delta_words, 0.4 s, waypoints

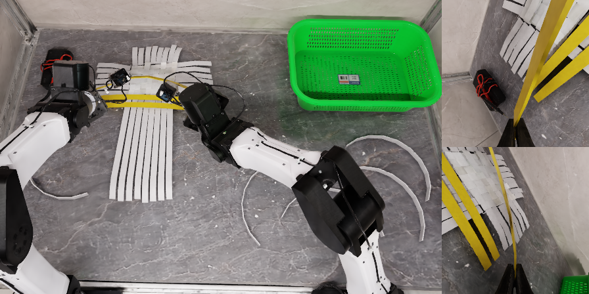R -45 759 469, -20 53 82, 51 -66 55, 1. L -319 758 475, -19 72 67, 48 66 -58, 1. Camera 859, 1 92 40, 100 -1 0

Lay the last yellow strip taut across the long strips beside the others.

R right 50 down 17 near 1 tipnear 3 ccw 11 tipright 23 close 1 L left 47 up 7 near 8 cw 10 tipleft 23 close 1
